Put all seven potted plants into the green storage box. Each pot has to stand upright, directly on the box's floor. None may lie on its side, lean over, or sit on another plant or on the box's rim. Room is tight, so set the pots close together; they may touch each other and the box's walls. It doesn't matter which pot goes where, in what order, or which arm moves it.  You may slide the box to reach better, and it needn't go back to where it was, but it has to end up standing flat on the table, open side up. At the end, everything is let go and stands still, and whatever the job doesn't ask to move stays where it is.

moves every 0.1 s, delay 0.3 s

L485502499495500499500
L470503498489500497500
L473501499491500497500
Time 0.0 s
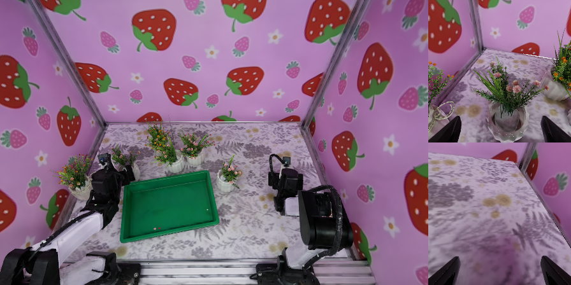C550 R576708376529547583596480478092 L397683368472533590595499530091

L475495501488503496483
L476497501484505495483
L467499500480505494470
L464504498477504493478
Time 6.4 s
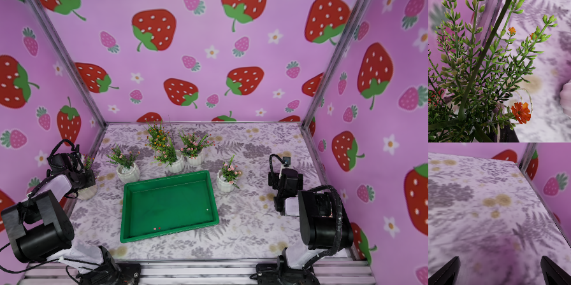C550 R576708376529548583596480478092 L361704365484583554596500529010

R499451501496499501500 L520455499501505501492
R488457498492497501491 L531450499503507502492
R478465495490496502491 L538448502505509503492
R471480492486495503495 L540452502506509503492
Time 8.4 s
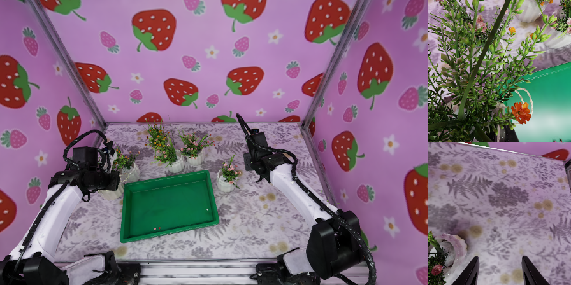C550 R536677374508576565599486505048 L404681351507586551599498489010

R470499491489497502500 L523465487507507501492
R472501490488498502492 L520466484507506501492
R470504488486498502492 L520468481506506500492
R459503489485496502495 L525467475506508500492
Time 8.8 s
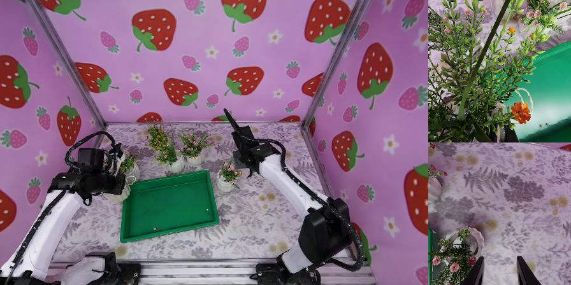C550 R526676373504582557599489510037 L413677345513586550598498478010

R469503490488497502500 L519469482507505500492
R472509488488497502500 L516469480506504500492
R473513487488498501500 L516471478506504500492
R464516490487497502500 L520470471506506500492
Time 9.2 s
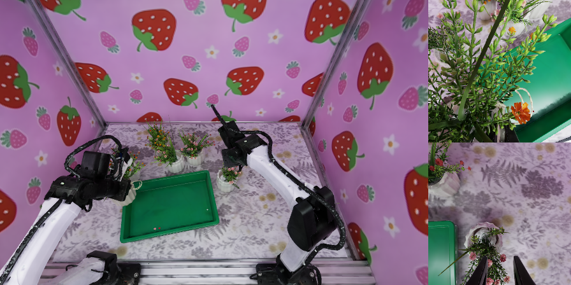C550 R515676372499588548599492515029 L421672338518585549595498467010

R471512490490497501500 L514472479506504499492
R481519491491497501500 L510479477506502499492
R490525492491498501500 L509487475506502499492
R490531494491498501500 L513492469506504499492
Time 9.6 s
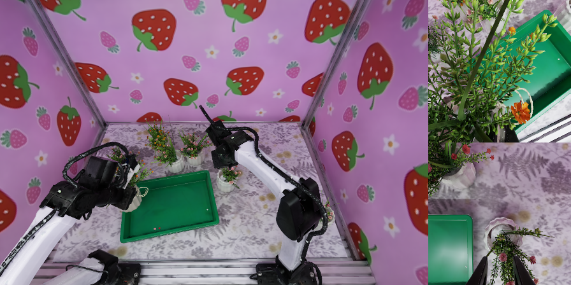C550 R505680370496592539598496520029 L429669330523585546590498457010

R492535495492498500500 L508505476505503499492
R495531496494499500500 L499515488503499500492
R496523497497499500500 L495519499503497500492
R497516499 L497512504506498499492
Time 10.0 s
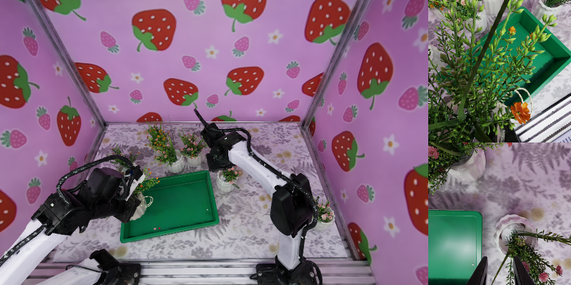C550 R501686369494594533598499522029 L435667320529584546585499448010

R497513499 L501502507508499497492
R498510499 L502498509508498497492
R498507498 L503495510508498496492
R499507498 L502497510508498497492
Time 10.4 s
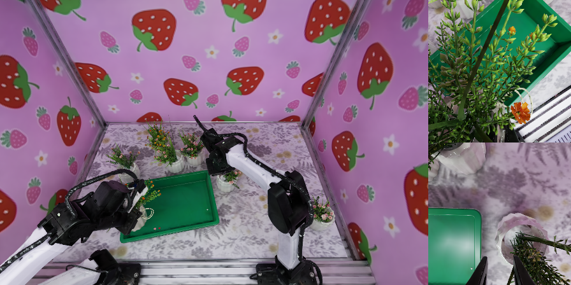C550 R500692368493595530597499523029 L434676316527587541584499447010

R500507497 L502497509507498497492
R500507496497500499500 L502496508507499497492
R500507496497500499500 L502496508507498497492
R500505497 L502495508507499497492
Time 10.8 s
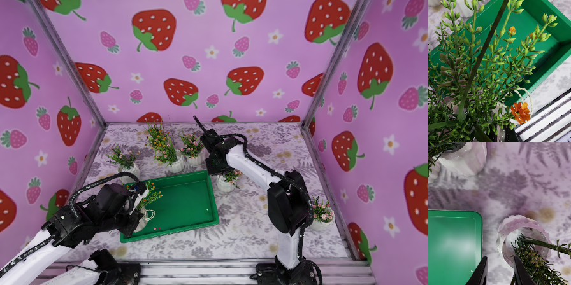C550 R500693369493595531597500523029 L434680316528586542584499446010

R501503497 L501492508507499497492
R501501497 L502489508507498497492
R501500497 L502488508507499497492
R501500498 L501488508507499498492
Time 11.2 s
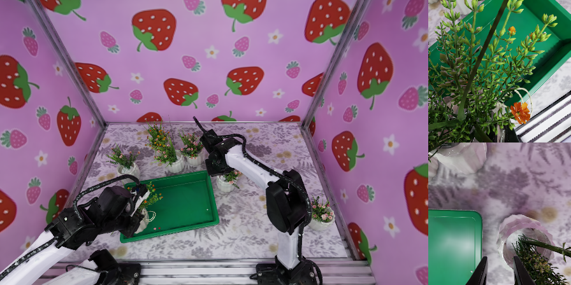C550 R500694369493595530597500523029 L434682316528586542584499446010

L501488508507498498492
L501490507506499498492
L500492506505499499492
L500494504503499499492
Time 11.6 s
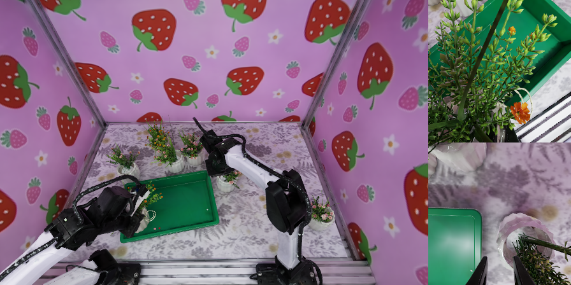C550 R500695368493596529597500523029 L434682316529585544585499447010

L501495502
L500496501
L500496501
L501496501
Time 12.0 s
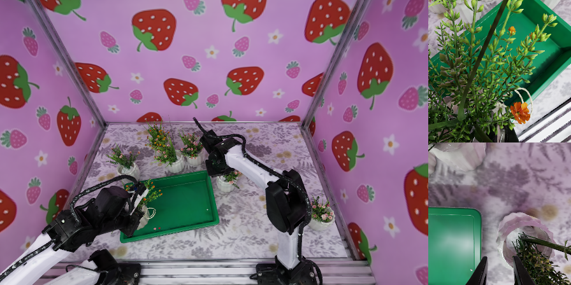C550 R500695368494596529597500523029 L434680318529583547585500448010

L501497500
L501497500
L500498500
hold
hold
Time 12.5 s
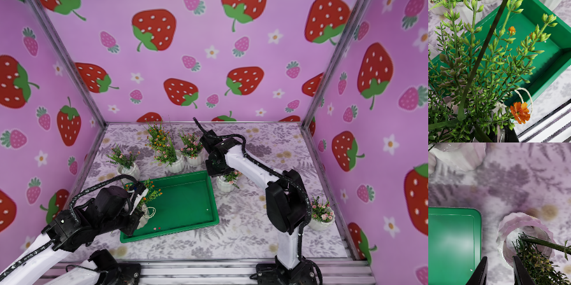C550 R500695368494596529597500523029 L434680318529583548585500448010

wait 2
R500508501 L500511501
R501516502 L500521502
R500523502 L500536501
R499523505 L499546500
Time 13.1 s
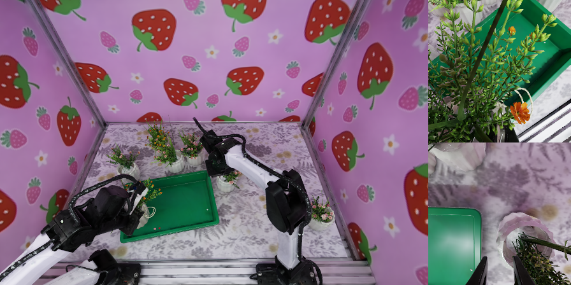C550 R500695368494596528597500523029 L434679318529583548585500448010

R497517507 L500540499
R496512508503500502500 L501532500
R496508507 L502526500
R497507506 L500526499
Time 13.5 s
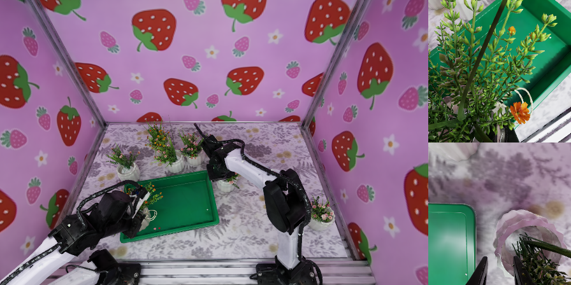C550 R501701366495596527597499523029 L433688318529583548585501448010

R498506506 L499525497
R498504505 L499521496
R499503505 L498519496
R499503504 L498518496
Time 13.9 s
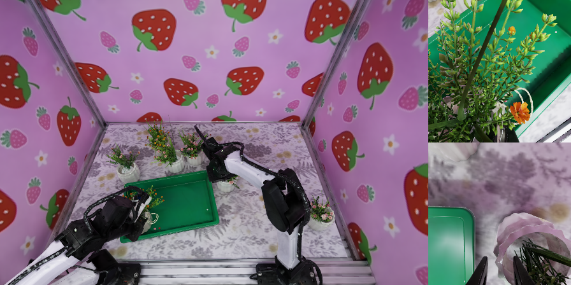C550 R500704367494596528597500523029 L433695318530582549585500448010

R499503504 L498518495
R499504503 L498519495
R500503503 L498519496
R500502502 L499516497
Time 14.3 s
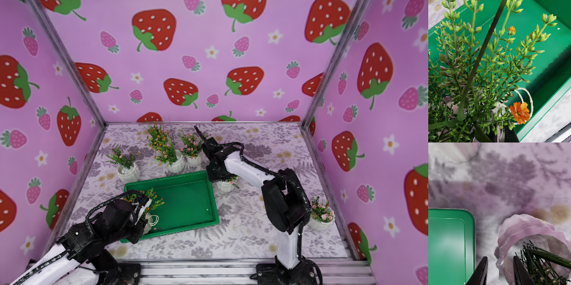C550 R500704367493595529597500523029 L433698317530581550585500448010

L500514497
L500511498
L499511498
L498512497
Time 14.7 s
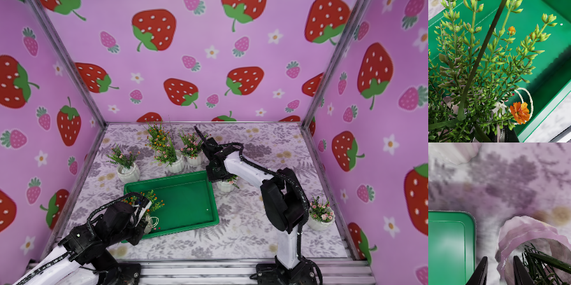C550 R500704368493595529597500523029 L433700317530581550585500448010

L499512496
L499510497
L500505498
hold
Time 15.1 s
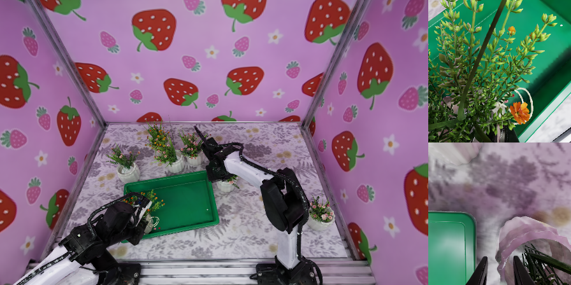C550 R500704368493595529597500523029 L433701317530581550585500448010

hold
hold
hold
R500500500499500500471 L499501500500499500514
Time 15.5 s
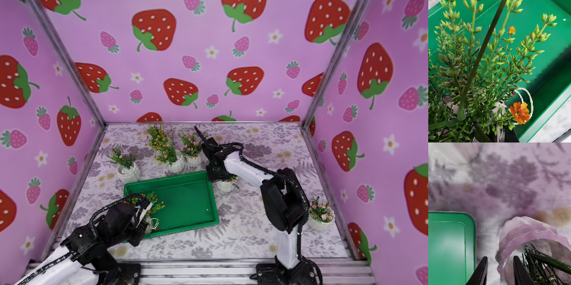C550 R500704368493595529597500523029 L433702316530582549585500447010

R500500500499500500471 L499501500500499500513
R500500500500500500490 L499500500500499500511
R500500499500500500493 L498503498
R500500499499500500493 L497504497
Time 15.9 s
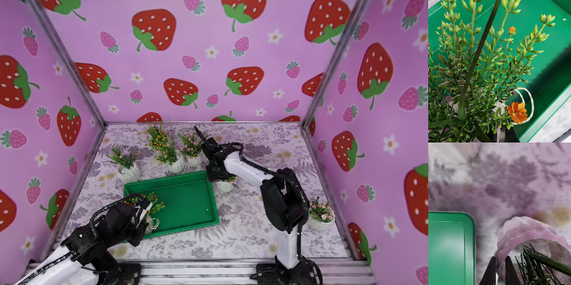C550 R500705368493595529597500523009 L433702317530582549585500447016

R500500499500500500493 L496503497
R500493499 L497488497
R500486499 L497474496
R500484500 L498466498
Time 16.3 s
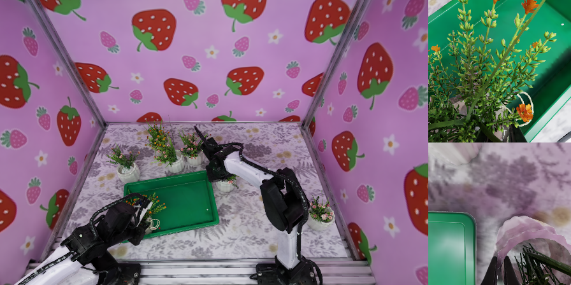C550 R500705368493595529597500523008 L433702317531581550585500448021

R500465500500498500493 L500451504499501501500
R499446504502495501493 L499445507497501503500
R497427504504491501493 L501447525496502503500
R498419501505487501493 L503456541497503503500
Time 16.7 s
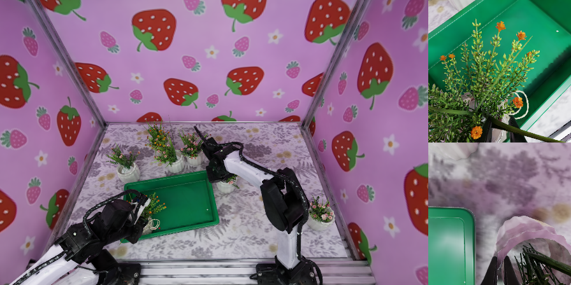C550 R500704367494596526597500523008 L433694317531581551586500448021

R498429491503486500493 L504476544496505503500
R498441481502486499493 L509486541497508502500
R496450475501487498493 L511486540499509500500
R497461478501490499493 L511484530502508498500
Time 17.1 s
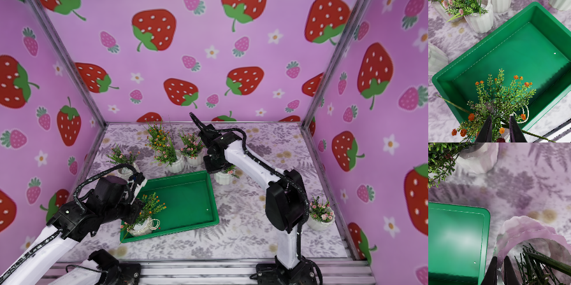C550 R497686369490596527595501532008 L432678328526583550588501453021

R489465474502489500493 L511483534503507498500
R485472470503488501493 L511486537503506498500
R481473464504487502493 L510487545502505498500
R485472472505490503493 L509490536502505498500
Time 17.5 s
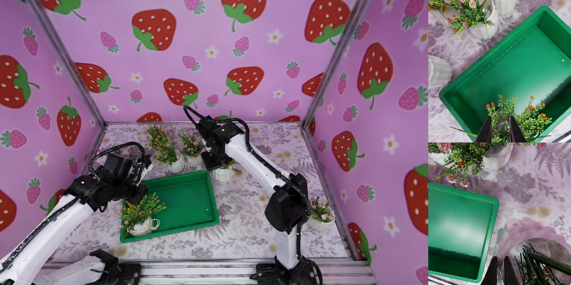C550 R496676363489596524591500542008 L434677339524586545586502450021

R486473472506491504493 L509490536502505498505
R487477470506491504493 L509489538502505498505
R484482465506490504493 L510489547502504498500
R486482473506492504493 L508492536502504498500
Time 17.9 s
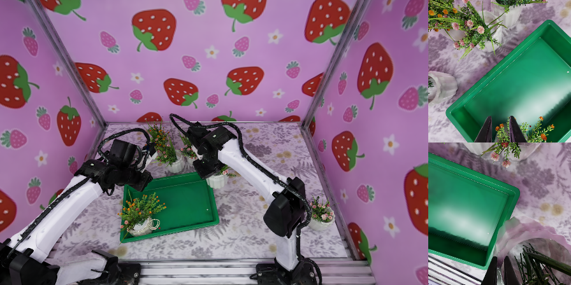C550 R489674354487597520584500554008 L435676351525587543585502448022

R484483476506492505493 L508494535501504498500
R482484477507493506493 L508494537501505499500
R480487471507492506493 L508494546500504499500
R483484476507494506493 L506498534499504499500
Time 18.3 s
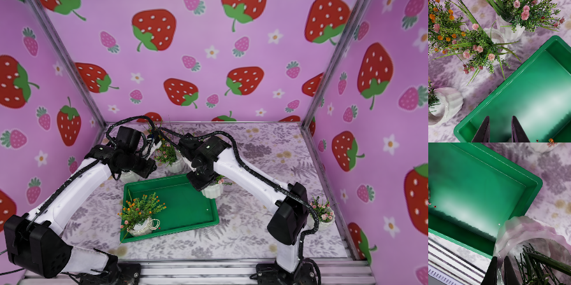C550 R484675343486598517578500563008 L437675362525587543585502447025

R484485480507495507493 L506501532499504499500
R486488484507497507493 L506501533499504499500
R485492482507497507493 L508501542499504499500
R487489486506498507493 L505503532498504499500
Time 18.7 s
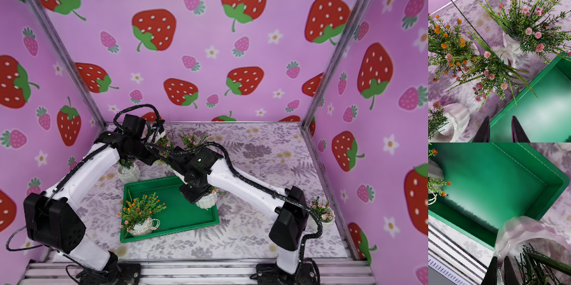C550 R479677333485598515570500571008 L439675375525587543584502446025

R489489493507499507493 L504510530497504499500
R493490500507501508493 L504512530497504499500
R495494501507502507493 L506514538498504499500
R496491503506502507493 L505514528497503499500
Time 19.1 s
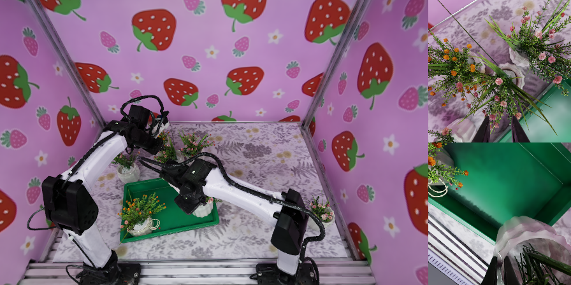C550 R475681326485598514566500575008 L440676387526586543583503445025

R495484504507502508493 L504522518497503499500
R494479505507502508493 L503524511497503499500
R496478505507502508493 L503524512498503499500
R497478504507502507493 L503526513498503499500
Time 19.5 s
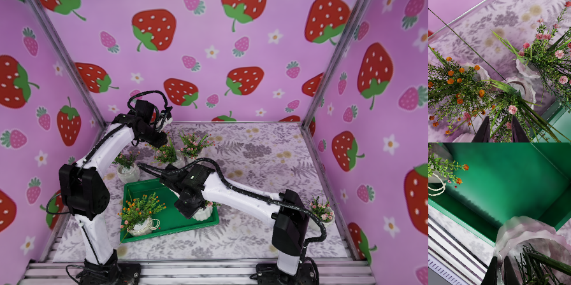C550 R475685325485598514566500575008 L441680397526587542583503444025

R497478504506502507493 L502524511498503499500
R498481504506501506493 L501521508499503498500
R498488503504501503493 L501518505499502498500
R498495503 L501519503499502498500
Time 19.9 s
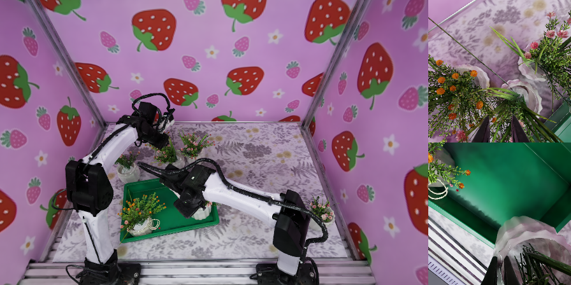C550 R474684325483597515566500575008 L442684400525588541582503443025

R498500502 L502519502499502498500
R498501501 L502518502499502498500
R498501501 L502517502499502498500
R498501501 L502514503
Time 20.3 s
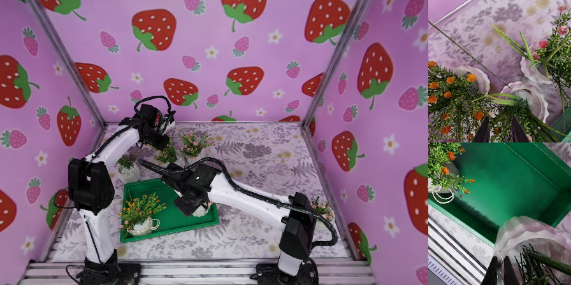C550 R474680326478596520567500574008 L442689401525588541582503443025

R498501501 L501512502499502498500
R498501501 L501510501498502499500
L501510501498502499500
R499502500 L501510500498502499500
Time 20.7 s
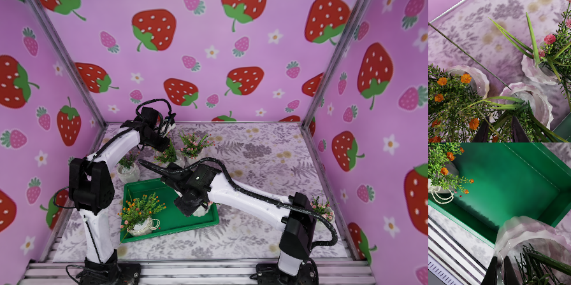C550 R474679326479596520567499574008 L442692401526587541582503443025

R500503500 L501510500498502499500
R500502500 L501509500498502499500
L500508500
L500505499
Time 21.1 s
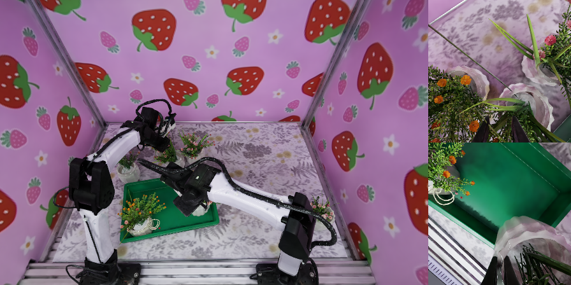C550 R474679326478595520567500574008 L442692402526587542582503443025

hold
hold
hold
hold
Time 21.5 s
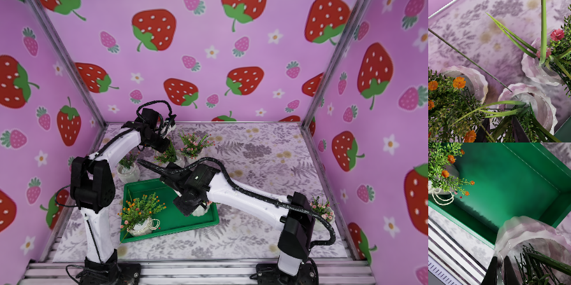C550 R473680326479596520567499574008 L442694402527588540581501442025

R502511500500500501493 L500507500
R503522501 L500515501
R503536501499500502493 L501521501
R503539501500500503493 L501521503
R499526501501500505493 L501516504
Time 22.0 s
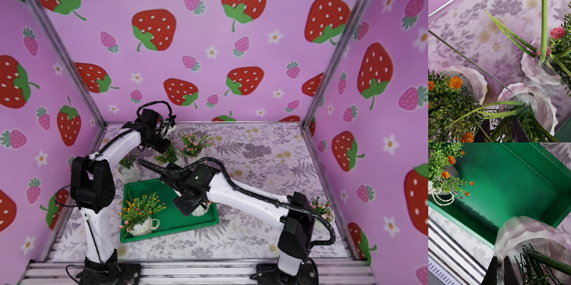C550 R473681326478596520567499574008 L442696401527588539581501442025

R497518502502500507493 L501511505
R496511502502500507493 L501506505
R499512501502500506493 L501504504
R501510499501500505493 L501505503
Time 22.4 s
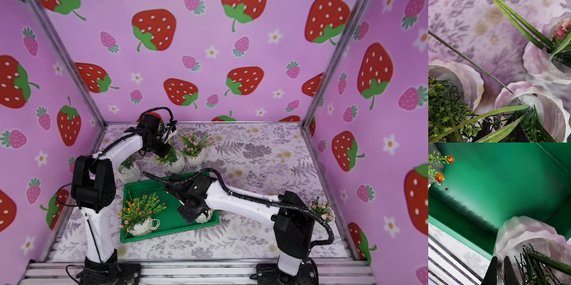C550 R475694325482597518567499574008 L442702401527588538581500442025

R502508499501500505493 L500505501
R503504498501500505493 L500504501
R503502498501500505493 L500503501
R503501498501500505493 L500502501
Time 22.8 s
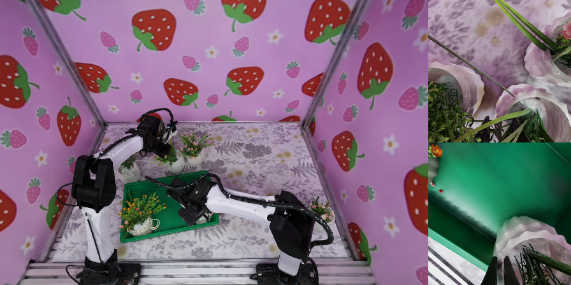C550 R475700325480596519567499574008 L442703401527588540581501442025

R502501498500500504493 L500502501
R502502498500500504493 L500502501
R502500499500500504493 L500502501
R503500498500500503493
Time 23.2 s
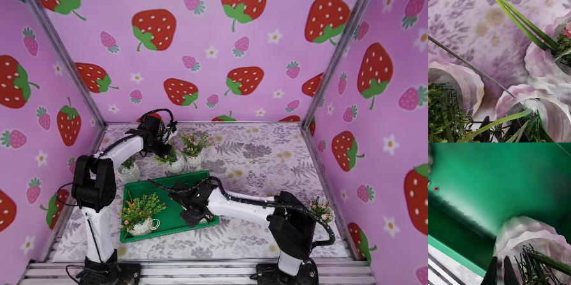C550 R476703325479596520567499574008 L442703401528588540581501442025

R503500498
R504500498
R504500498
R504500498
